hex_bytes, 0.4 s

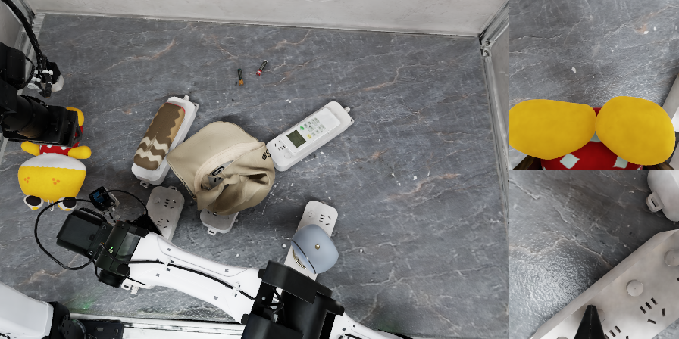R -230 796 146, -18 94 30, 81 -3 58, 0. L -386 724 341, 2 98 21, 99 0 -10, 71. Camera 841, 0 94 34, 100 0 0

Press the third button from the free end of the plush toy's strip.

78B7106C385E82E77AFFF8008008008008008005EC
